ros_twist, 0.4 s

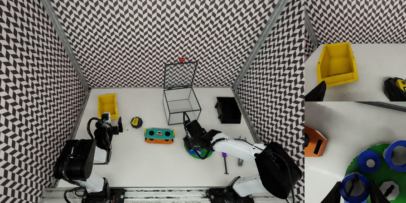R 263 -138 55, 39 13 -91, 34 -94 1, 41. L 373 303 129, 99 -1 -16, -1 -100 1, 94. Camera -117 62 886, 63 1 -77, 0 -100 -1

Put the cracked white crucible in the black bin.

right_twist: {linear: {x: 0.001, y: -0.001, z: 0.094}, angular: {x: 0.00, y: 0.01, z: 0.00}}
right_gripper: {position: 0.035}
left_twist: {linear: {x: -0.011, y: -0.045, z: 0.071}, angular: {x: 0.22, y: 0.19, z: -0.39}}
left_gripper: {position: 0.089}
